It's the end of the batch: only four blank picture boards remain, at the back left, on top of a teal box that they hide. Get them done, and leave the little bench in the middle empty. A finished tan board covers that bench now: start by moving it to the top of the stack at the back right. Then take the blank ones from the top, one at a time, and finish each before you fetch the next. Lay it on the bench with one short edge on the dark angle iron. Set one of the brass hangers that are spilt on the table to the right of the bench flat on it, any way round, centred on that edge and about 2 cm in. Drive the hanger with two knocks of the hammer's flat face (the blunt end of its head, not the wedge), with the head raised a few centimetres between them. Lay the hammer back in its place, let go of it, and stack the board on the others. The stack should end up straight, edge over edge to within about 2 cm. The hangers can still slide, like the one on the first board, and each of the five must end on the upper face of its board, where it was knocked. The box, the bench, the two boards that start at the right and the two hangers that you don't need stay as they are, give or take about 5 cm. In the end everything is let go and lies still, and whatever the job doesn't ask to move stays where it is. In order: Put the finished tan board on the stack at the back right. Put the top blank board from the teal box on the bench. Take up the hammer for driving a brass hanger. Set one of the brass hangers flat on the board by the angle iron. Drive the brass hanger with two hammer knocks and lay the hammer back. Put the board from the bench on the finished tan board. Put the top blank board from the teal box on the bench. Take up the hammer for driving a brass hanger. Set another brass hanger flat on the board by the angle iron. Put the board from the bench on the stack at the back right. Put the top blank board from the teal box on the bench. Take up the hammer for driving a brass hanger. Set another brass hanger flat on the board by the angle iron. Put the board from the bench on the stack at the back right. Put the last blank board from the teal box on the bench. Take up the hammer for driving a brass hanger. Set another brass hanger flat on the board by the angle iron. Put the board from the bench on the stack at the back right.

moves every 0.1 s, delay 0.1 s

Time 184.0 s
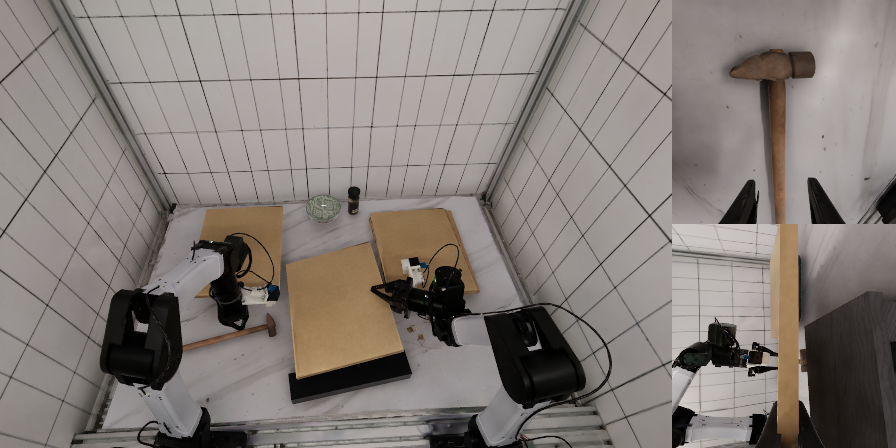C550 R522698362409520538521598501010 L436715348504599484528483405035

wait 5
R500502500
R500503500
R501508500
R501512500
R501515499500501501490
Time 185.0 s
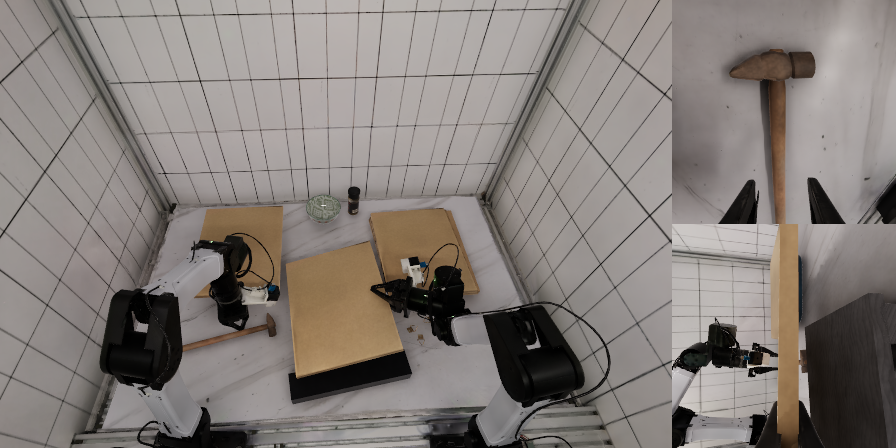C550 R522699363409519538521598501010 L436714348504599484528483405035

R501517498
R501518496
R502520494
R502523493
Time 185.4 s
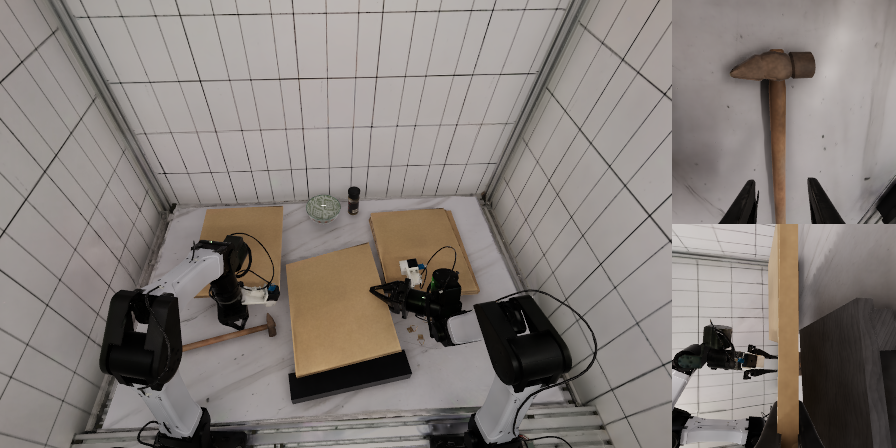C550 R521703364409518538520598501010 L436714348504599484528484405035

R502523493
R502520493
R501516493
R501510493499501500506
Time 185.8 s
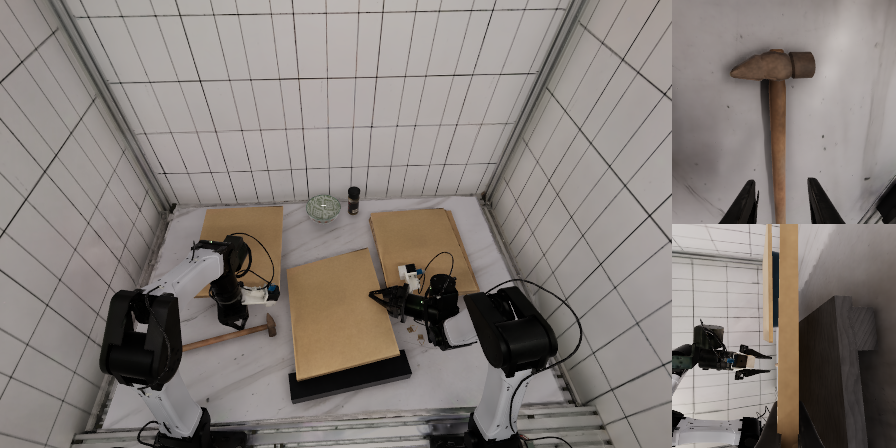C550 R521709364409518538520598501010 L436714348504599484528484405035

R502507493
R502507493
R502508492
R502509492
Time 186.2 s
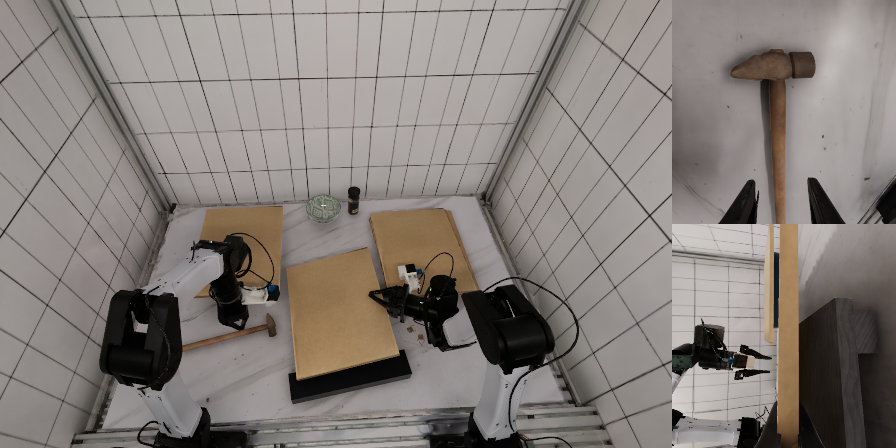C550 R521708364409517538519598503010 L436714348504599484528484405035

R503510492497501499514
R502509494
R502508496498501499495
R502510497498501498486
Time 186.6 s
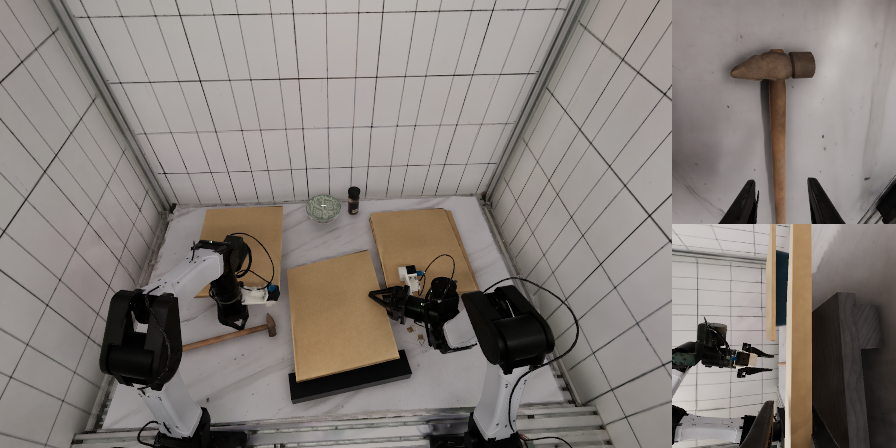C550 R521708362409516538518598502018 L436714348504599484528484405035

R502510498498501498492
R501508499
R501507500
R501506500
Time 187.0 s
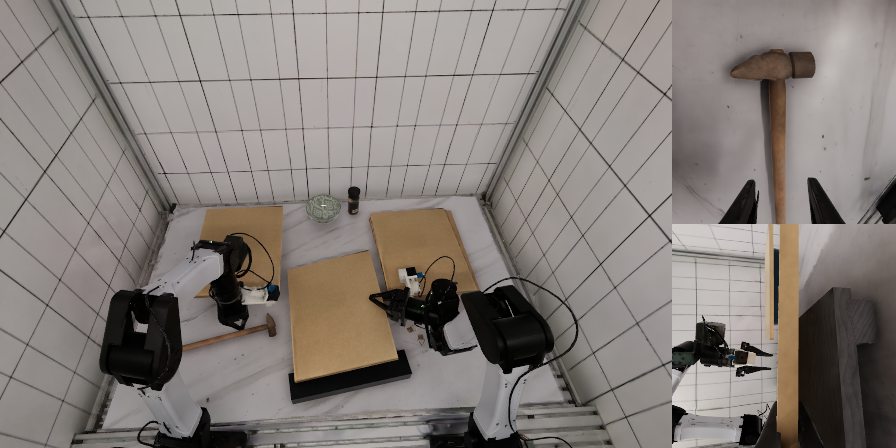C550 R521709362409516538518598502011 L436714348504599484528484405035

R501508501499501495531
R501510501500501493531
R502515501501501486517
R502515502504501481500
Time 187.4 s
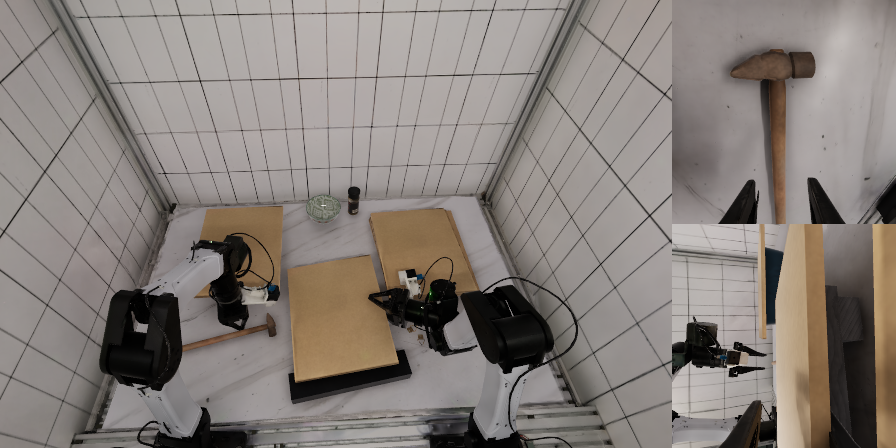C550 R522712361410521538523597501041 L436714348504599484528484405035

R501515503505501478500
R500514504506500476500
R504511504505500478500
R509507503505500480500
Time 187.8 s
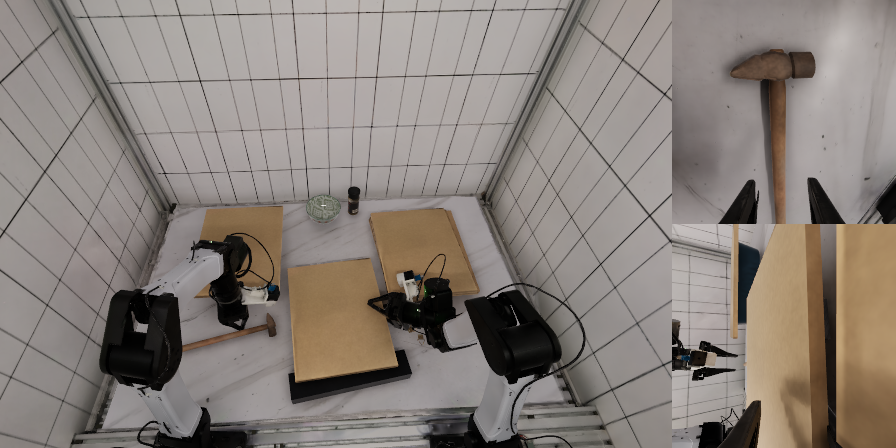C550 R522718361415536539541591505042 L436714348504599484528484405035

R517498502503501486500
R523493501501501491500
R525488499499501494500
R527486498498501496500
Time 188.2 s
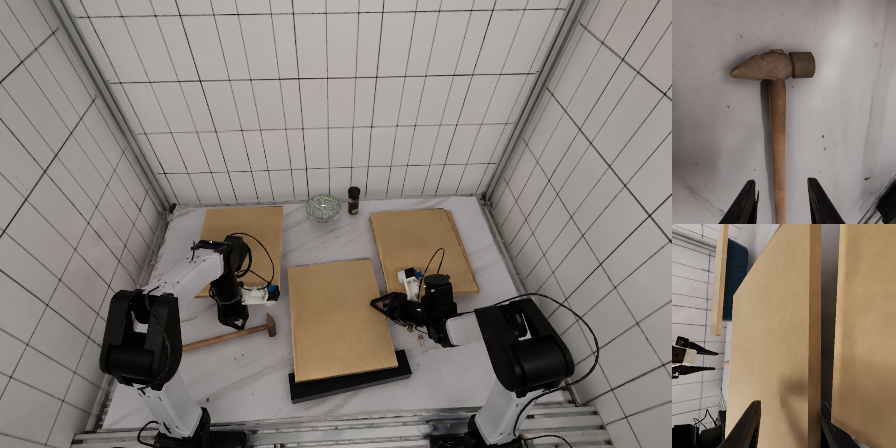C550 R528716362420544542552585511042 L436714348504599484528484405035

R521489485496499498500
R517493474495498499500
R515501471492498492500
R515509472489499484500
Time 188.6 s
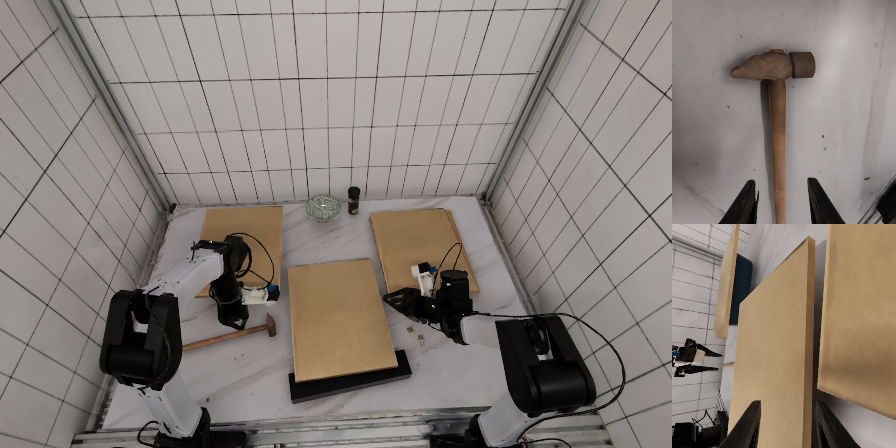C550 R533711361421544543554583513042 L436714348504599484528484405035

R517514475488500478500
R520516479487502474500
R523515480488503472500
R522516478487503471500
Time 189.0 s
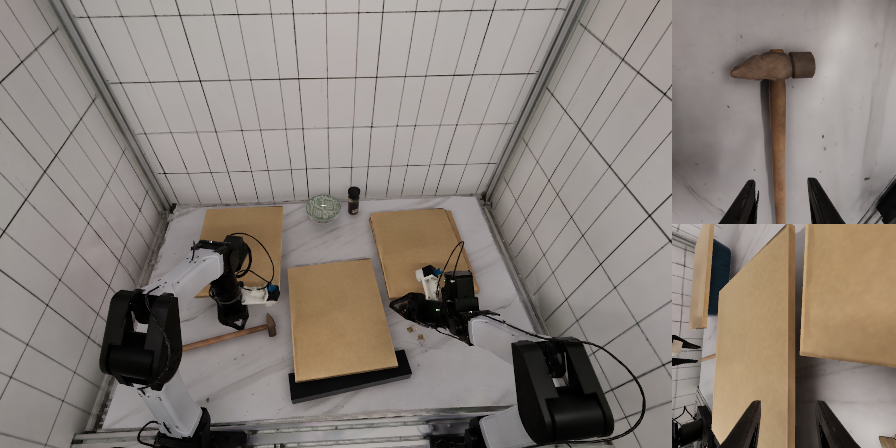C550 R539712356432561541570571510042 L436714348504599484528484405035

R523516476487503470500
R525515476487503470500
R527514476487503469500
R528512476488503469500
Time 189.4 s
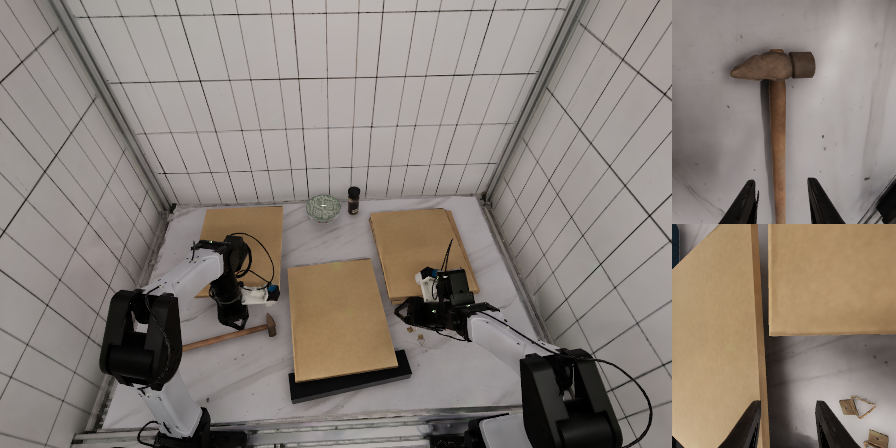C550 R542714353448576538584554506042 L436714348504599484528484405035

R528510476488503469500
R528508476489504471500
R525505480491504476500
R523504481492504479500
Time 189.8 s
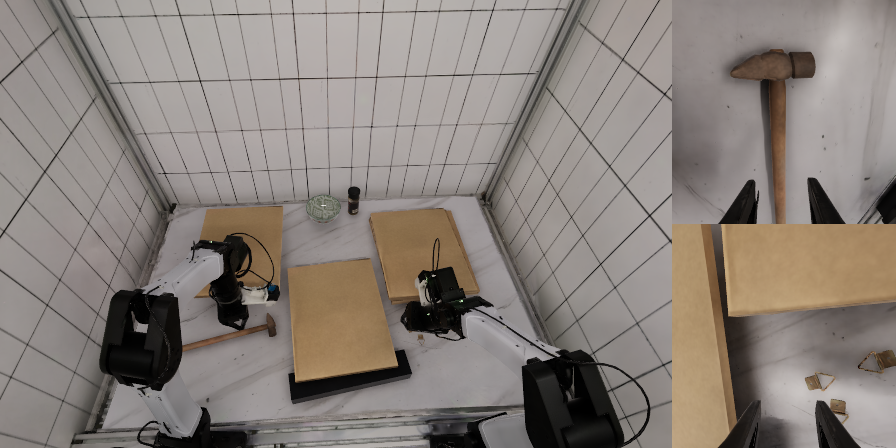C550 R547717349469589533595532503042 L436714348504599484528484405035

R522502483493503481500
R520501484493503482500
R519500485493503483500
R516500486494502486500
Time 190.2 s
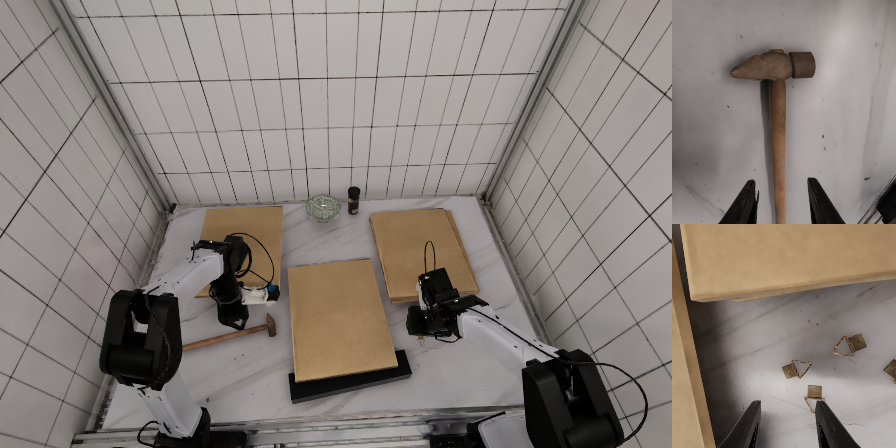C550 R551718347483593531598518501042 L436714348504599484528484405035

R516501486494503486500
R516502485493503485500
R514501486493503488500
R512501488494503491500
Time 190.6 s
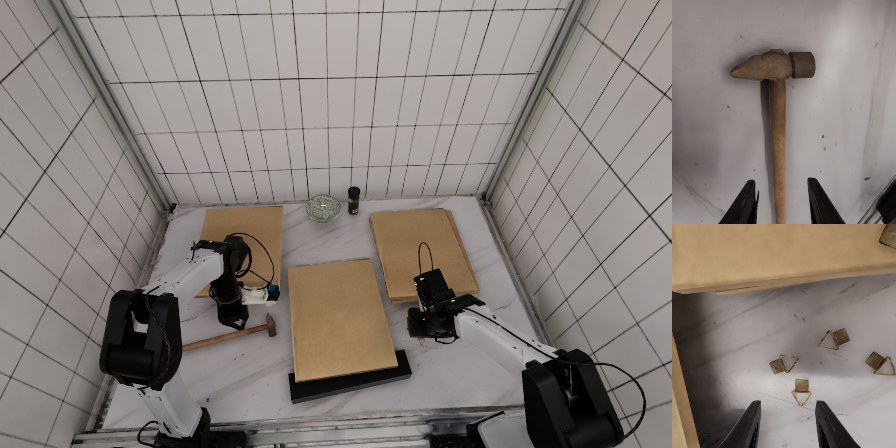C550 R552718346492595531600508502042 L436714348504599484528484405035

R512501488494503493500
R510501488494503494500
R509501488494503494500
R509501489494503494500
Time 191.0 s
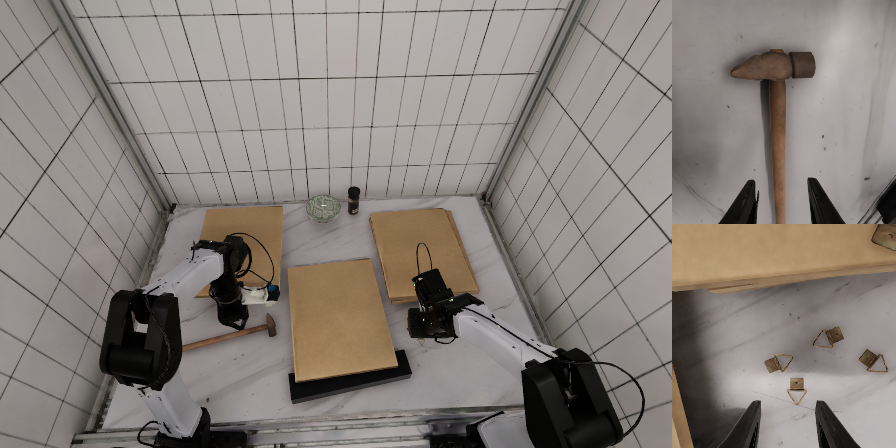C550 R553718346494595530600505501042 L436714348504599484528484405035

R507501490495503495500
R506502491496502497500
R504502493497501498500
R502501495
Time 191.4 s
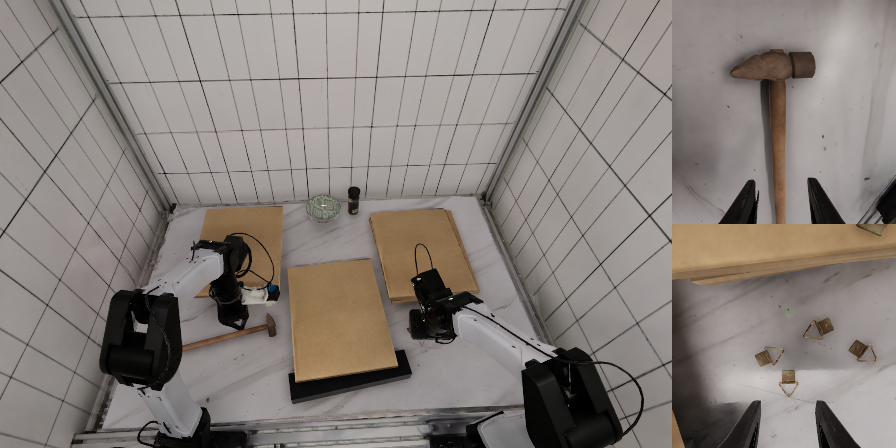C550 R555718343499596527600501499042 L436714348504599484528484405035

R501501498
hold
hold
hold
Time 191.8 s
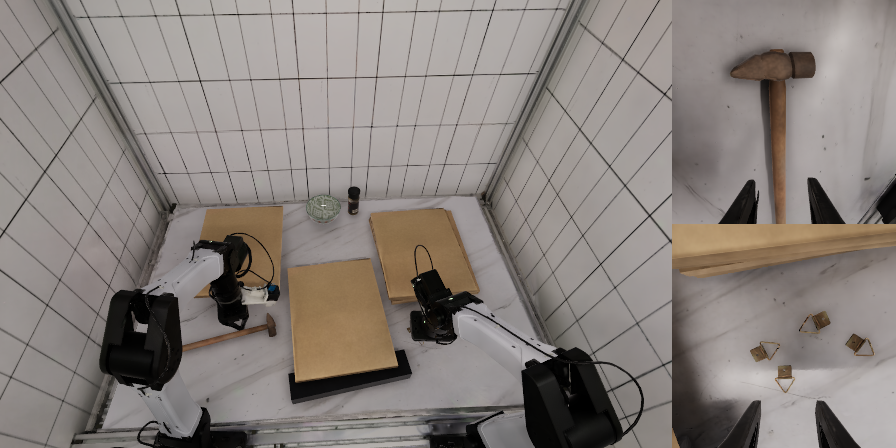C550 R556718343500597526600500499042 L436714348504599484528484405035

R499504501 L499505500
R499509501 L498509499
R499517501 L496519498
R499523500 L494527495
R500523499 L493528493
R499519501 L494527494
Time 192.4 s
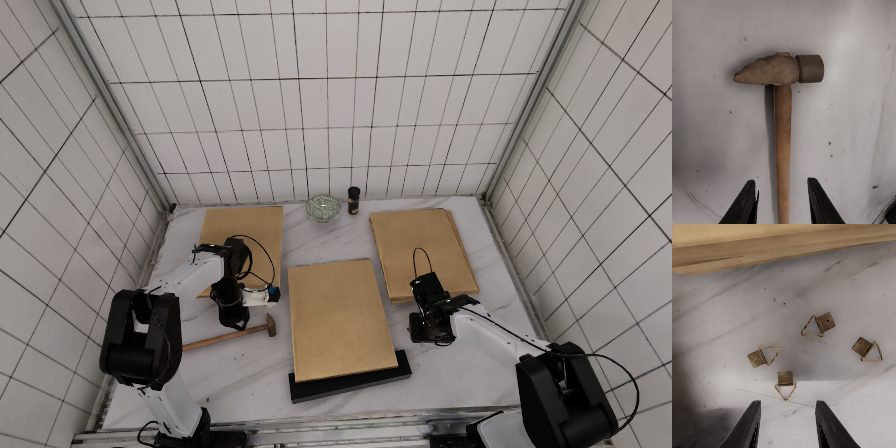C550 R556723343500597525600500499042 L436718348504599486527486405035

R499514503 L494526495497501500500
R499513502 L494525494496501500500
R500513500 L495524493496501500500
R500513499 L495522492496500500500
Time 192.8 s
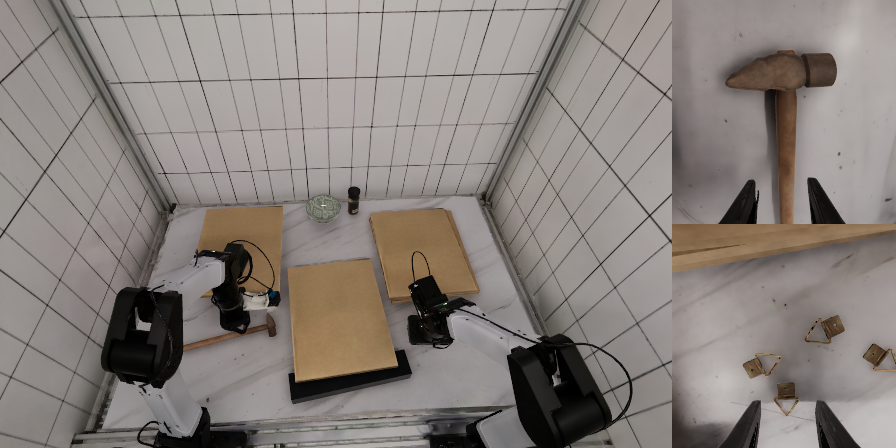C550 R555726344500597526600500499042 L435722348505599487526487404035

R500513499 L496521491496500501500
R500511499 L496519491496500501500
R500510499 L496519491495500501500
R500510498 L496518490495500501500
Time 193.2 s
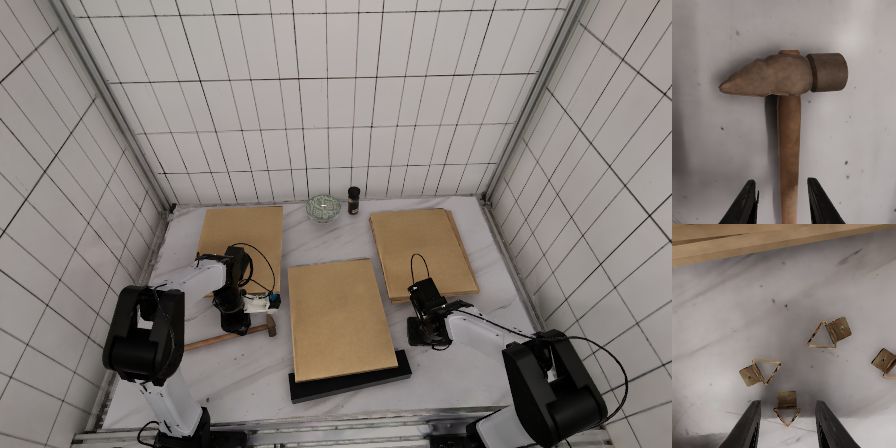C550 R555728344500597526600500499042 L435725348505599488526487404035

R501509498 L496517490495500501500
R501508497 L496515489495500501500
R501506497 L496513490495500501500
R501506497 L496512490495500501500
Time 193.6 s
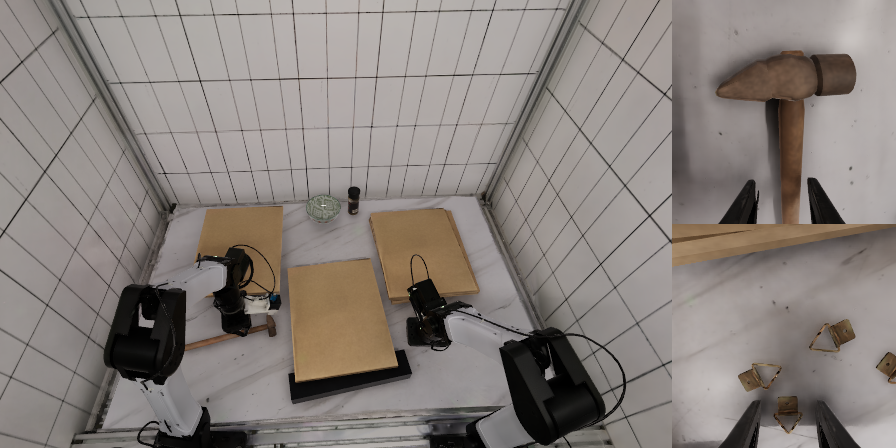C550 R555729344500596527600501499042 L435726349505599489526488404035

R501506496 L496512489495500501500
R501506496 L496512489494500501500
R501505497 L496510490495500501500
R501504497 L497506495497500500500
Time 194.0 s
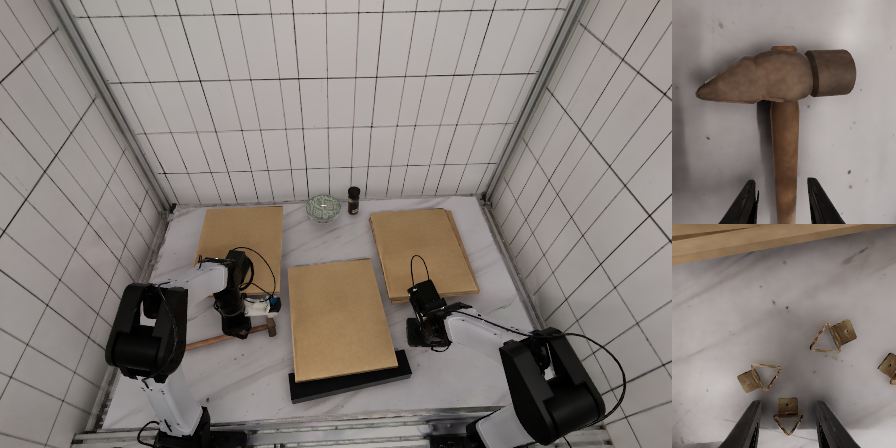C550 R555729344499596527600501499042 L435728347504599486526485405035

R501504496 L498501497
R501504496 L499500500
R501504495
R501504495
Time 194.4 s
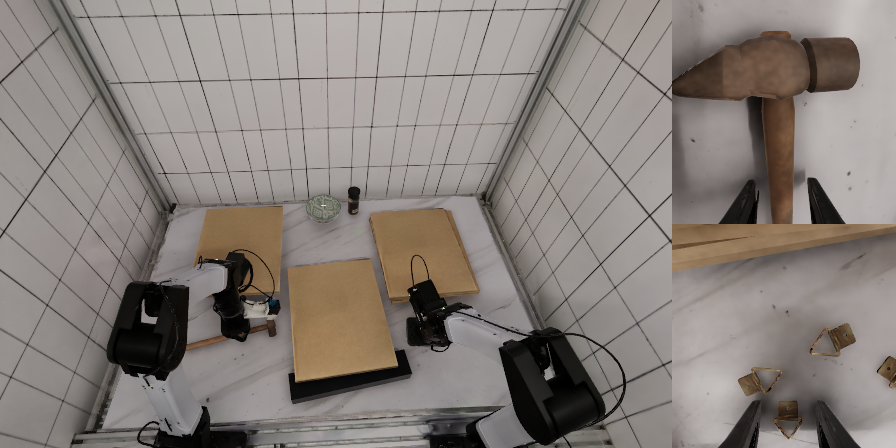C550 R555729345500596528600501499042 L434729346504599484526484405035

R501504495
R500503494497500500471 L500500500500499500465
R500502494497500500471 L500500500500499500465
R500502493497500500484 L500500500500499500485
R501501493497500500494 L500499499500499500485
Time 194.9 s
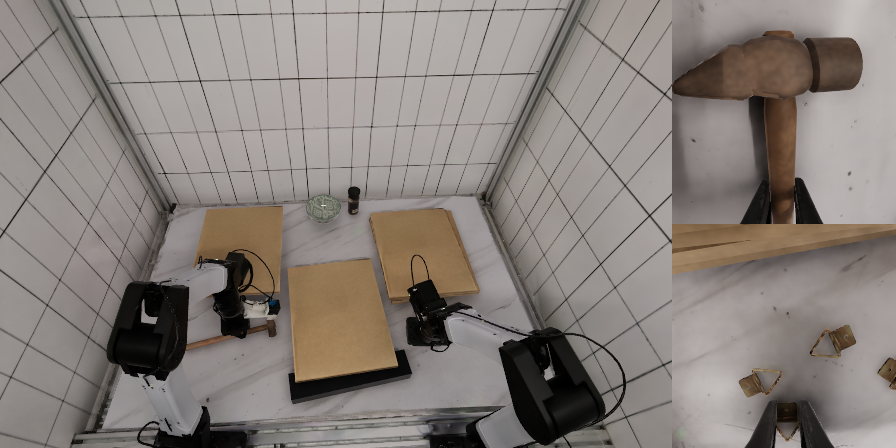C550 R555729345499596529600501499019 L434729346504599484526484405015

R501501493497500500494 L500500499500499500485
R501501493497500500494
R501496493497500500504
R501491493497500500500
R501479493497500500500
R500466495
R487458495499502501500
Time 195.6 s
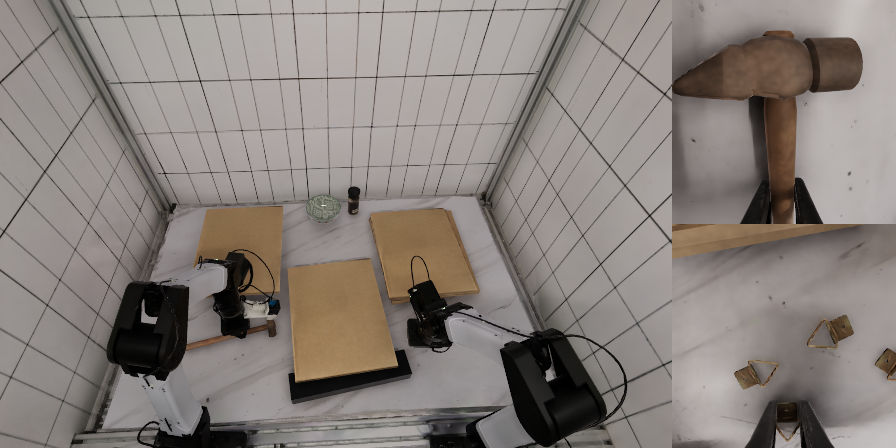C550 R556729342501597525600500499019 L434729346504599484526484405015

R474454497502503502500
R466457492502505502500
R478469491501506501500
R479472491501508500500
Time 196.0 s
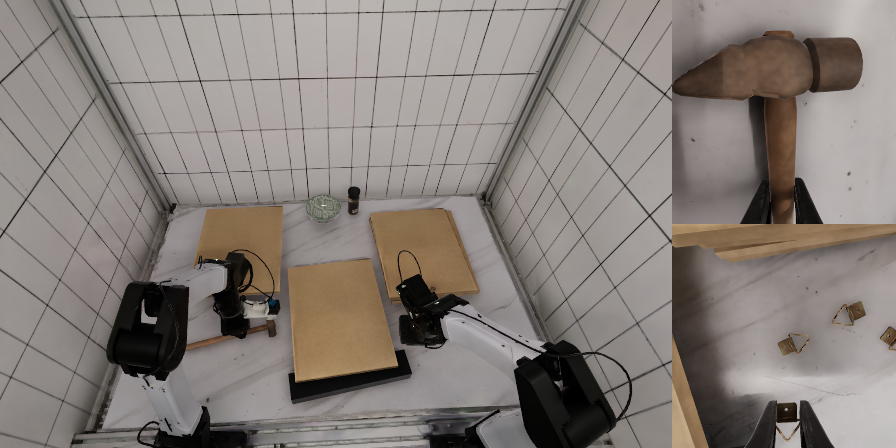C550 R548719340499597524600501500019 L434729346504599484526484405015

R476472491502509500500
R466468491503509500500
R474473495503508500500
R476479494502510500500
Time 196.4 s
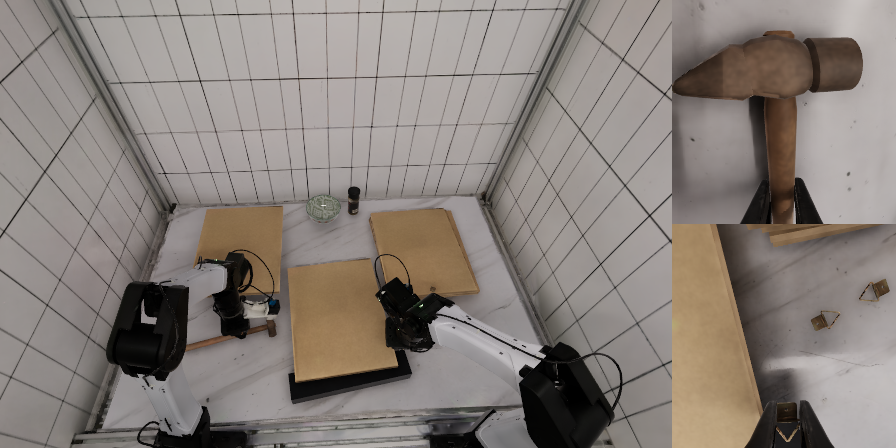C550 R536712336499597525600502496019 L434729346504599484527484405015

R475485491501511499500
R467485488501511499500
R473485492502509500500
R473486494503510500500
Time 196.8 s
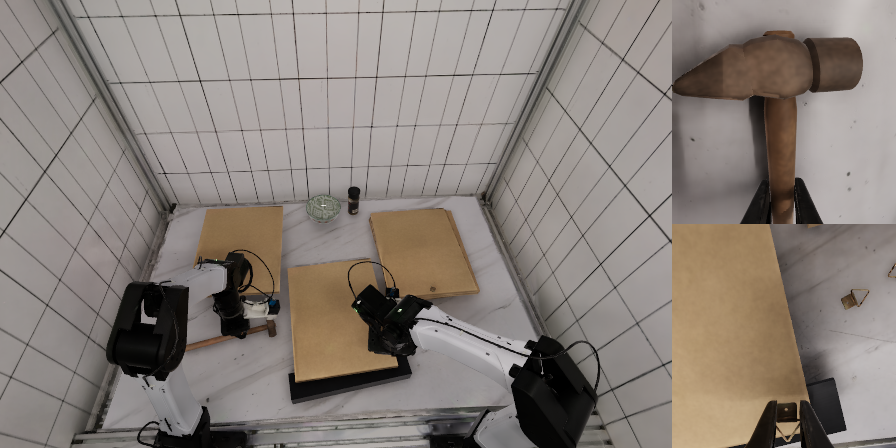C550 R528711332501597523600501491019 L434729346504599484527484405015

R472489493503511499500
R464491491503511499500
R472491493503508500500
R474491494503510500500
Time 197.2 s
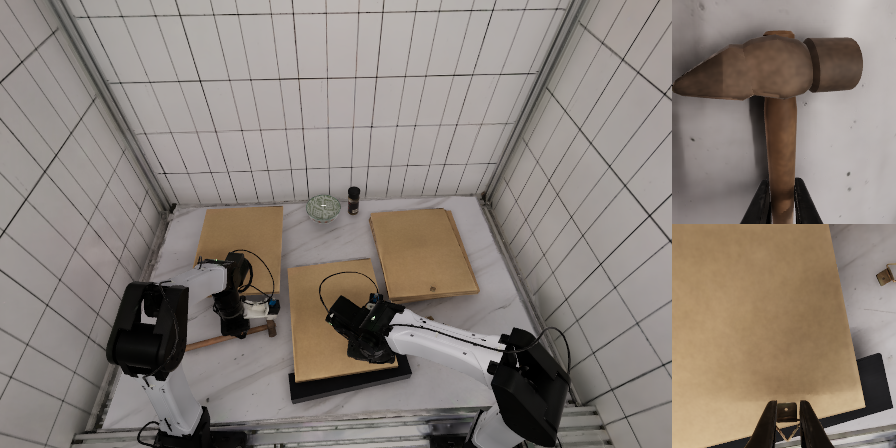C550 R516712327503597523599501485019 L434729346504599484527484405015

R472492494503510500500
R467493493503510500500
R470494492503508500500
R478492494503508500500
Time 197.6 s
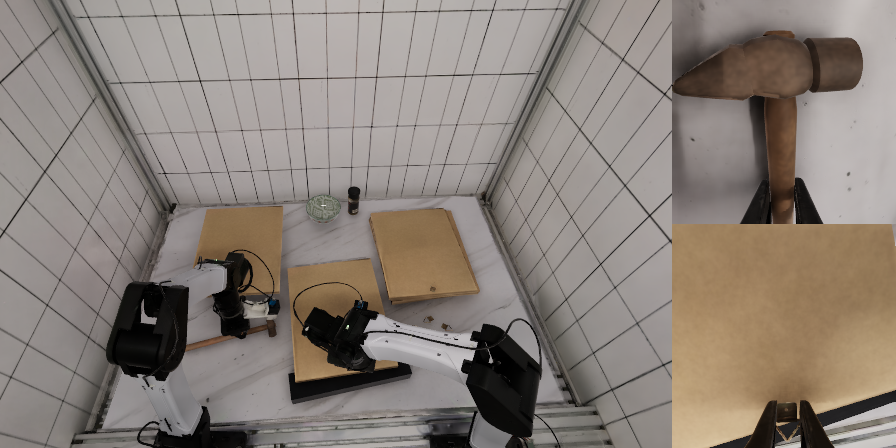C550 R507712324504597523598501479019 L434729346504599484527484405015

R489495500503507500500
R495499502503505499500
R500504504503503499500
R500506504503502499500
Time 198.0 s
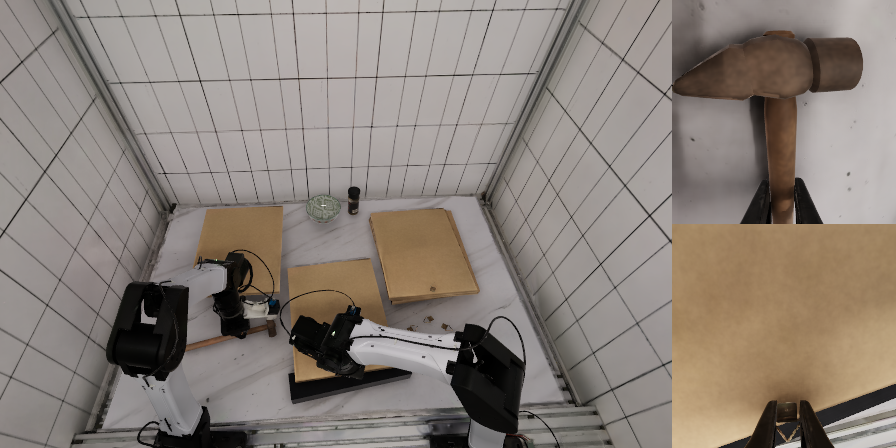C550 R503714322505597523596501474019 L434729346504599484527484405015

R500506504
R500505504
R499501504
R500500504
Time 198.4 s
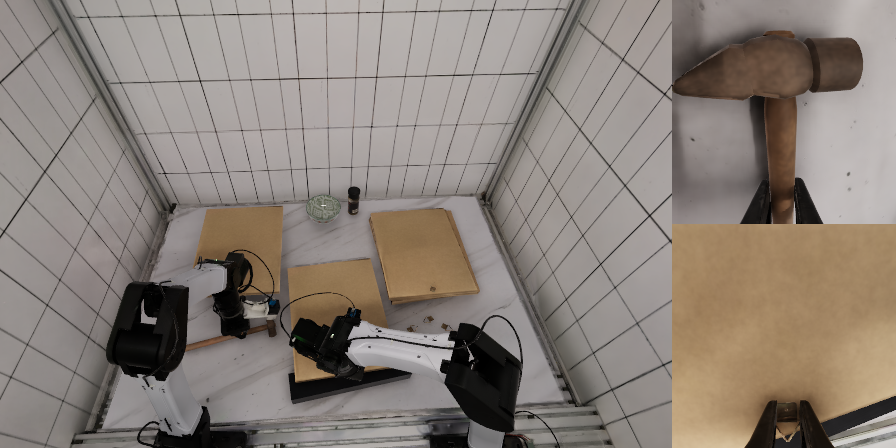C550 R503716322506597523596501473019 L434729346504599484527484405015

R501500503502500499514
R501500503502500499511
R502500503502500499507
R505500502501501497500
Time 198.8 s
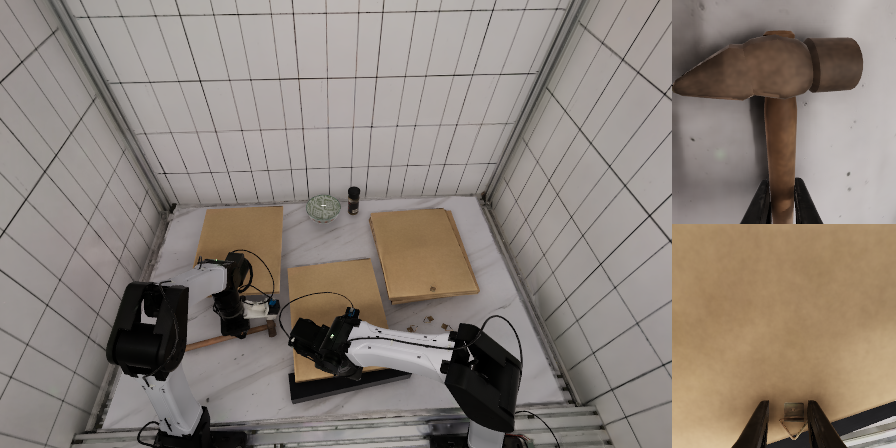C550 R502716322504597524596503474030 L434729346504599484527484405015

R505500502501501497500
R504500502
R504499502
R504497501
R503494501
R503491500
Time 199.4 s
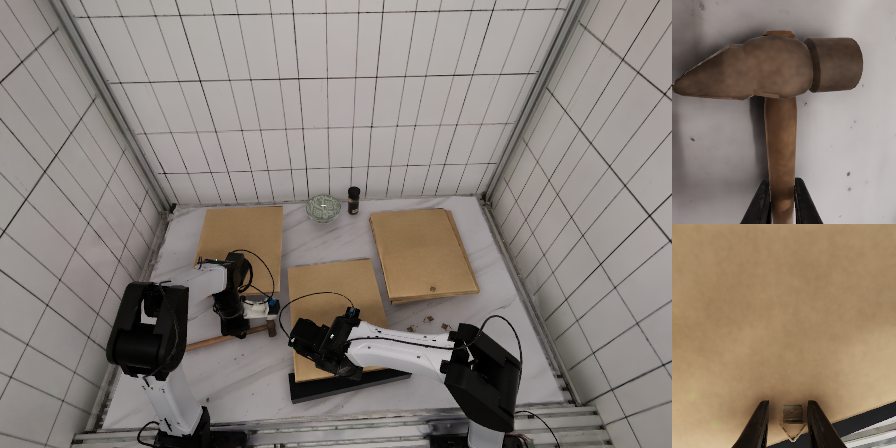C550 R503716323505597525596502473030 L434729346504599484527484405015

R502482500
R500474500
R505473510505499508526 L500492500
R511475520510499516526 L500484500
